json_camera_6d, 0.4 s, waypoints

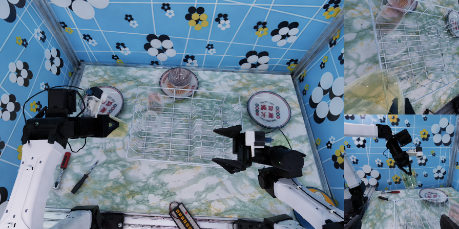R 133 90 607, -98 -21 -8, 15 -87 47, 86. L -188 34 680, 53 -1 85, 85 -2 -53, 8. Camera 865, 1 -47 -88
{"right": {"position": [0.133, 0.090, 0.607], "rotation": [0.164, -0.448, -0.879, 0.150, -0.869, 0.471], "gripper": 0.086}, "left": {"position": [-0.188, 0.034, 0.680], "rotation": [-0.025, -1.000, 0.005, 0.846, -0.024, -0.532], "gripper": 0.008}}

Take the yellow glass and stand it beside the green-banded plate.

{"right": {"position": [0.133, 0.090, 0.607], "rotation": [0.164, -0.452, -0.877, 0.149, -0.867, 0.475], "gripper": 0.087}, "left": {"position": [-0.232, 0.042, 0.709], "rotation": [0.121, -0.992, 0.028, 0.930, 0.104, -0.352], "gripper": 0.000}}
